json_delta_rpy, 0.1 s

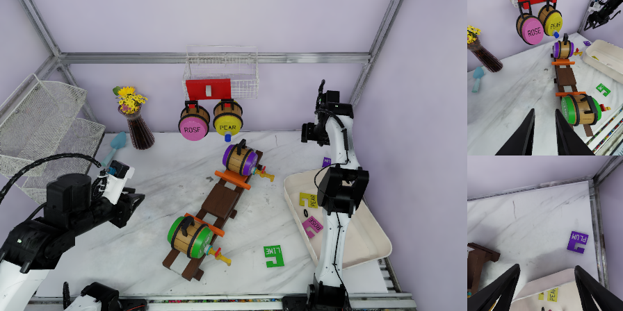R 540 -378 161, 39 -3 -92, -16 -99 -3, 77. L 225 197 300, 70 -42 -57, -51 -86 0, 29. Camera -126 -55 884, 64 -1 -77, -2 -100 0

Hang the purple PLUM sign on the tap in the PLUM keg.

{"right": {"position": {"x": 0.4, "y": -9.2, "z": -9.8}, "rotation": {"roll": 0.0, "pitch": 0.5, "yaw": -1.1}}}
